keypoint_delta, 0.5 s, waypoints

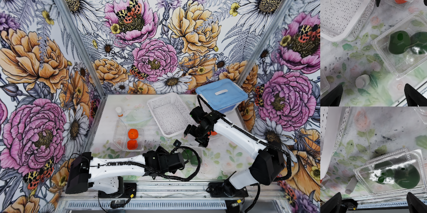R 191 742 354, -22 97 1, 83 20 -52, 92. L 52 738 262, 28 78 56, 79 14 -59, 91. Camera 891, 0 77 64, 100 0 0

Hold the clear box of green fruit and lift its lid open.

R550514496527522482501475429 L534537477532478485533499503
